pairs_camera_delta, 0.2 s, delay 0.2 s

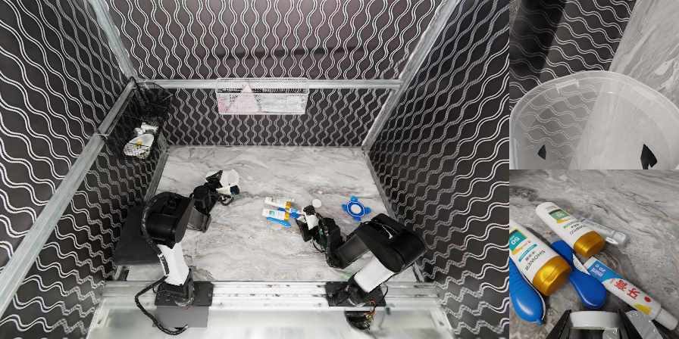R 205 221 928, -41 -31 86, 88 -36 30, 36. L -137 46 955, 36 -62 69, 37 78 51, 76. Camera 886, 0 -63 -78

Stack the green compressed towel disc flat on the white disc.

R: position x=+15 y=-7 z=-25 rotation rx=-12.5 ry=+4.4 rz=-6.3 grip=-6 | L: position x=+0 y=+0 z=+0 grip=-42
